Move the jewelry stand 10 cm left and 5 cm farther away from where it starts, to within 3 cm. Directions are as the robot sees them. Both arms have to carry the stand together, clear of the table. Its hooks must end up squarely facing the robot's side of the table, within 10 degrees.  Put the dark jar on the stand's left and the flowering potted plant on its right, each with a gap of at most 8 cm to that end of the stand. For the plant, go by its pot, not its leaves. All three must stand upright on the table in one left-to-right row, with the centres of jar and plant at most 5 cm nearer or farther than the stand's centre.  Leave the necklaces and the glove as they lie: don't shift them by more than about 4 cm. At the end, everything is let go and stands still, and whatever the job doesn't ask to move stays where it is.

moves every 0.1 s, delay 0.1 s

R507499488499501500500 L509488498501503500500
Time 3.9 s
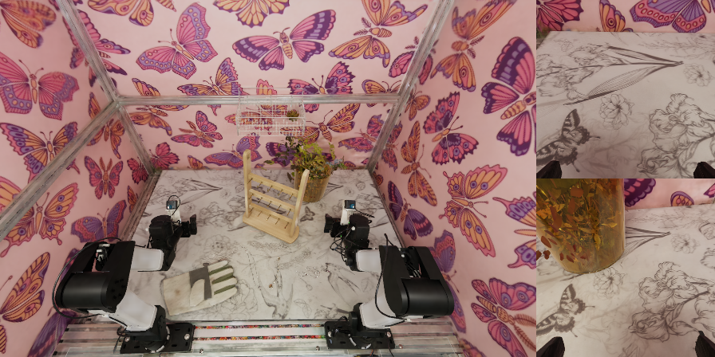C546 R568691379500541591600505498091 L413692380497540591600501503092

R515497476 L517477496502505500500
R519496465498502499500 L525465495503507500500
R522496462497502499500 L528459495504508499500
R518500462496500499500 L527462496503508499500
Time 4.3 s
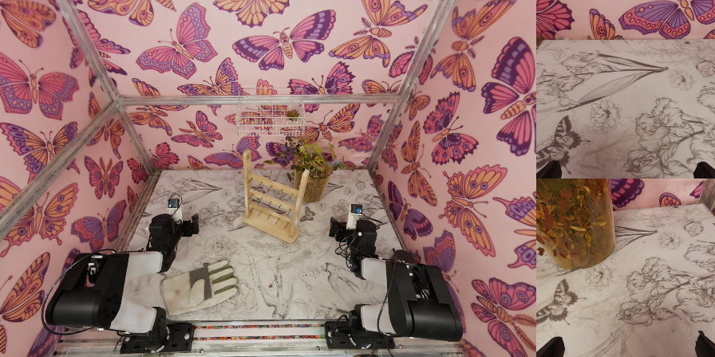C546 R573688372503540592600505495091 L418685379501538592600501498092

R518505460494500500500 L526464496501508499500
R516510459492499500500 L526466495501508500500
R514511459492498500500 L527464495501508500500
R513513459491498501500 L527464495501508499500
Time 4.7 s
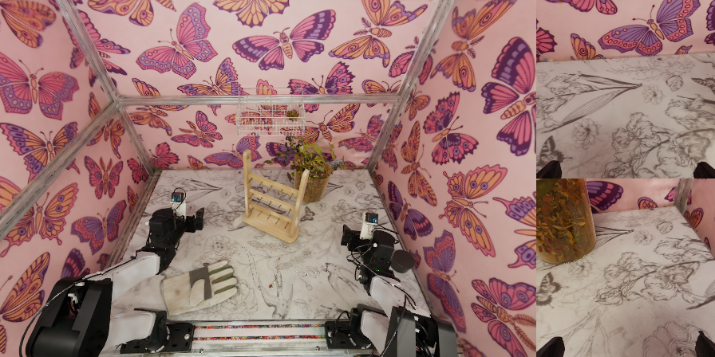C546 R582684361509539592599503489091 L426674377510535593599501489092

R512516459491497501500 L527463495501508499500
R511519460490497502500 L527463495502508499500
R510521460490496503500 L529463495502508499500
R509522462491494504500 L530463496503509499500
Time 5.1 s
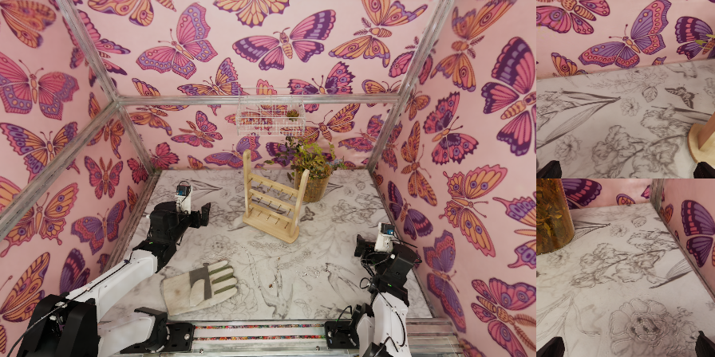C546 R592683349516540590599499483091 L435663376519532593598501480092

R508520464493493504500 L529462498503508499500
R507517468495492503500 L529461499503507499500
R507514472498491502500 L530460499503507499500
R509511475499491501500 L531461501504507499500
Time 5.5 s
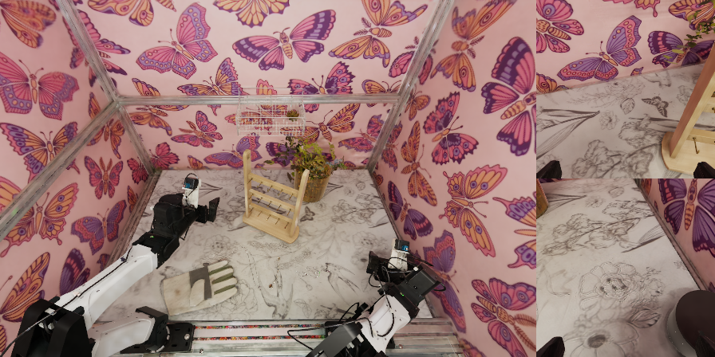C546 R600690336519549585598501478091 L446653376528530591595501470092

R512508477501491499500 L531465503503506499500
R515505479502491497500 L531470505502505500500
R517505479502492496500 L533471507502506500500
R509500489503492495500 L530472507502505500500
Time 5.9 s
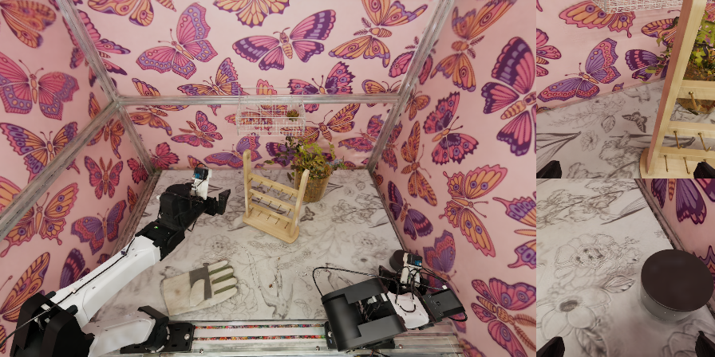C546 R608697326518554583597503477091 L457642376537526589592501462092

R500494497504492495500 L526474507502504499500
R494491504505493496500 L521478505502503499500
R495490504505495499500 L513484504
R496491504504496500500 L511486503502502500500
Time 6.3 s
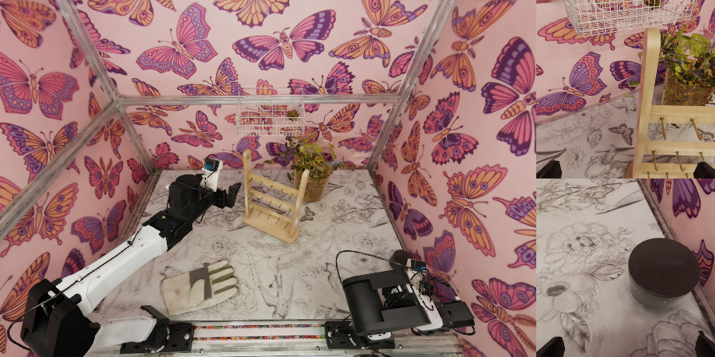C546 R610698323516553583598499481091 L465636378542525587590502457092

R496492503504497501500 L510486503
R497494503503498502500 L512485503502502499500
R497497502502499502500 L511485503502502499500
R499498501 L509486503
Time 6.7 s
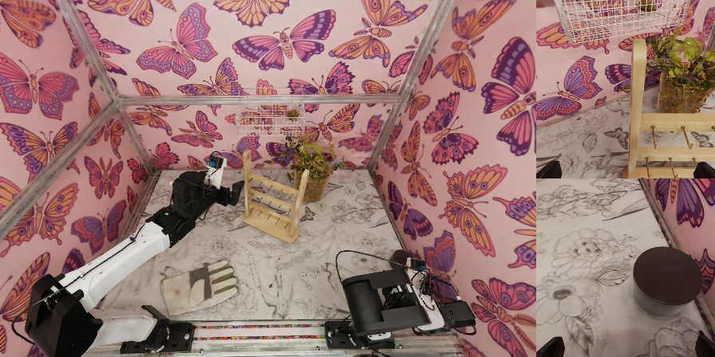C546 R609697324514551585599499484091 L468634379543525587589502455092

L509486503502502500500
L510486502
L510486502
L507489501
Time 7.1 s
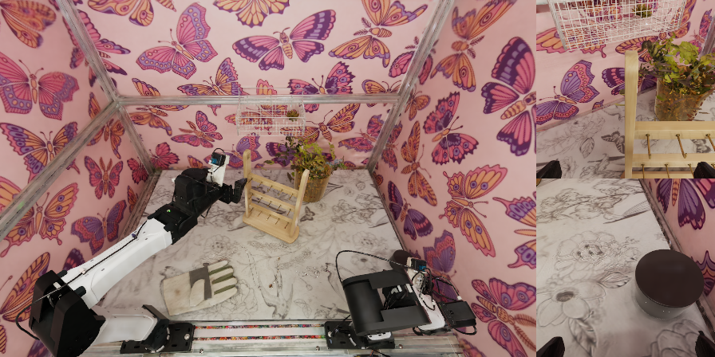C546 R609696324513550585599500485091 L471632380545524586589502454092

L504491501
L502492501
L501492502
L502492501
L502492502
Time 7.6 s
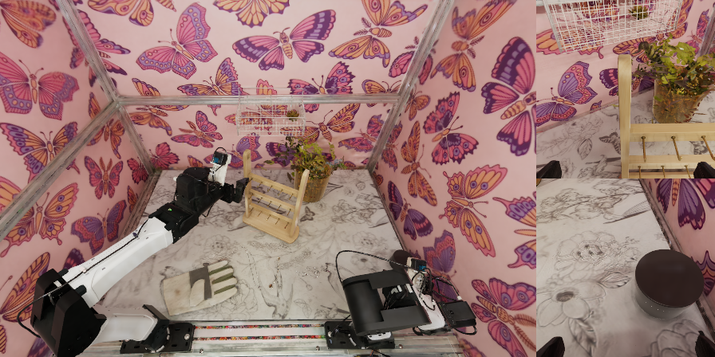C546 R609696324513550585599500485091 L472631380545524586588502453092

L501492501
L501495501
hold
hold
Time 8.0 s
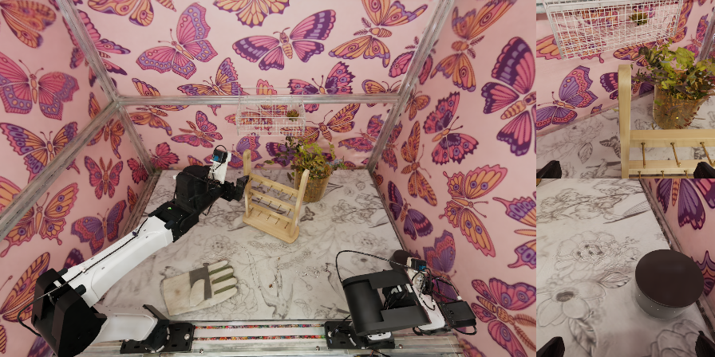C546 R609696324513550585599500485091 L472629380545523586588502453092

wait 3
R503502503500505500500
R506503506500509500500
R508505509500514499500
R510508510499517500500
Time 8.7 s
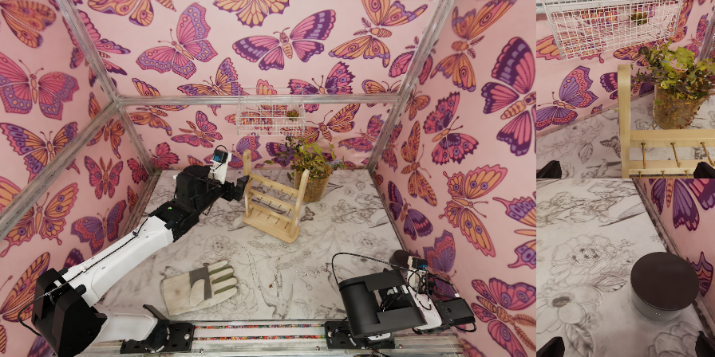C546 R610696325516550585598501481091 L472629380545523586588502453092

R516508510499521500500
R522506510500524499500
R525505510500528498500
R528503510501530497500
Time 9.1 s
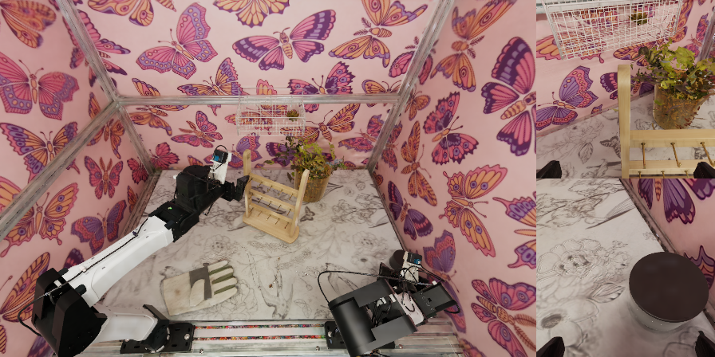C546 R610699330526552581595503468091 L472629380545523586588502453092

R531501510501532496500
R533499508502533495500
R532500506502532494500
R532499505503531493500
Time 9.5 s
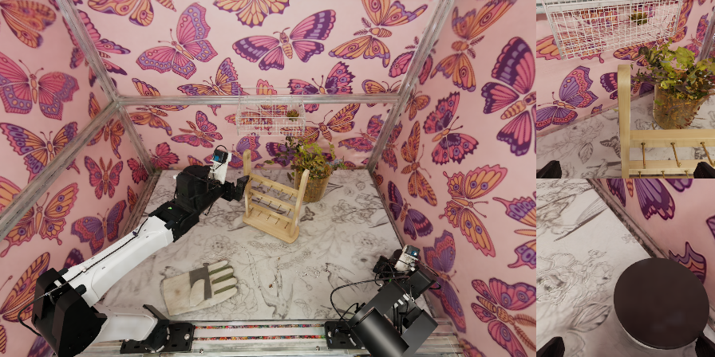C546 R614703336541556572586503449091 L472629380545523586588502453092

R532502505504525493500
R533501507505518491500
R533498510507512490500
R532492516509508488500
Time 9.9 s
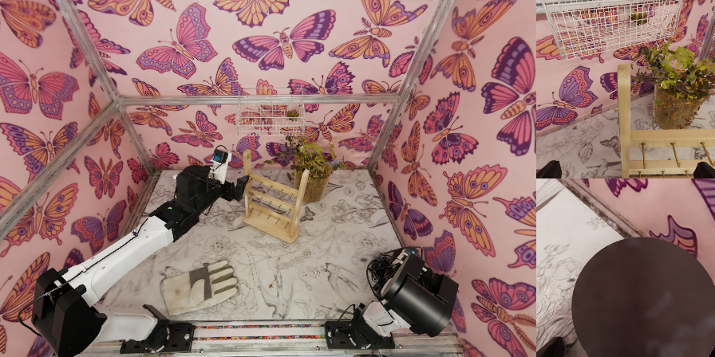C546 R619711338552560561575502434091 L472629380545523586588502453092

R522492512507505491500
R514492506505504493500
R507493501503503496492
R505493499502503496492
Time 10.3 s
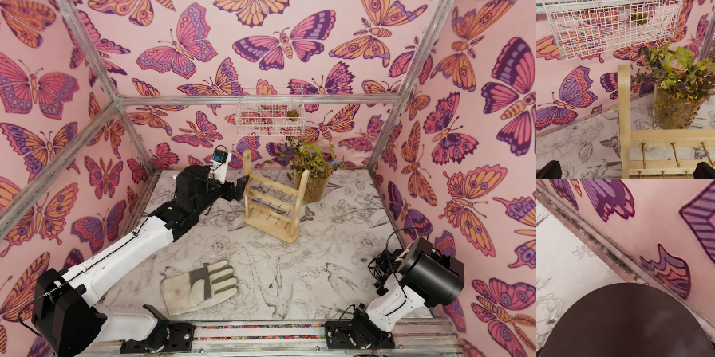C546 R624711342557554562573501432090 L472629380545523586588502453092

R505493499502503496484
R505493499502503496484
R504493499502502496484
R504494499502502496484
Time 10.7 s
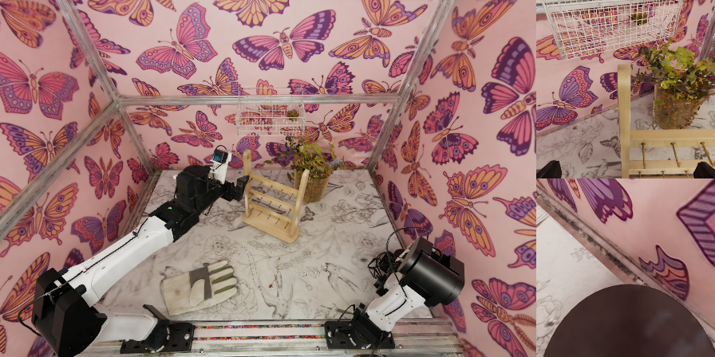C546 R625711342558554561572501431071 L472629380545523586588502453092

R503494500502501497484
R502495500501501497492
R500495500501500498492
R500485500501500498492
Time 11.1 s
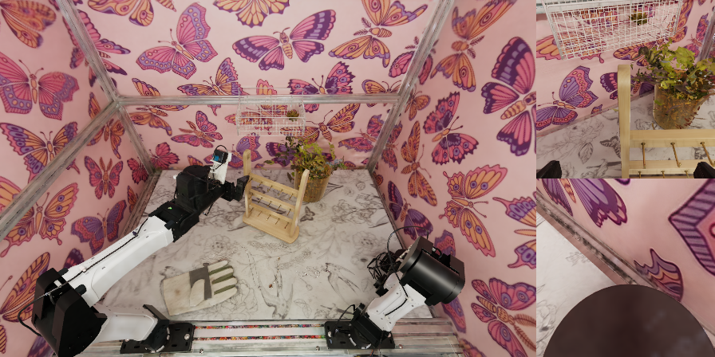C546 R626710341560552561571500430070 L472629380545523586588502453092

R499474501
R497465500
R492468498
R487476495495500506490
